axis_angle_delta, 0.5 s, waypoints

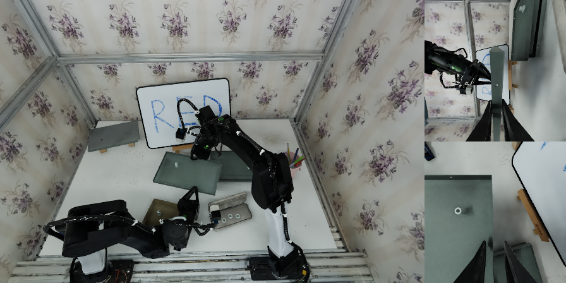R 385 -7 162, 14 50 -85, 97 -26 1, 25. L 232 -13 146, 97 -25 -1, -1 2 -100, 12. Camera -146 -66 863, 65 -2 -76, -2 -100 0

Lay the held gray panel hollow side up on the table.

right position: -0.3 0.0 -0.9; rotation: 0.26 0.67 0.69 1.4; gripper: 2.6
left position: 0.0 0.0 0.0; gripper: 0.0
